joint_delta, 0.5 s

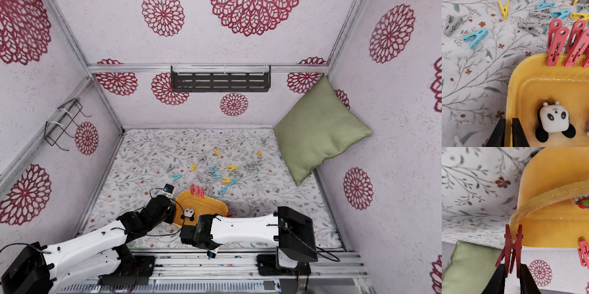R joints 80 96 67 -73 38 -74, 142 -74 111, 59 -25 -76, 38 93 -1, 15. L joints -45 57 23 -15 -17 -20, 220 152 70, 65 -23 -72, -34 -94 0, 7. Camera -127 -61 883, 64 0 -77, -1 -100 0

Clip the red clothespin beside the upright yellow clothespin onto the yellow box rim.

R500500496505500500540 L500500500500500500528
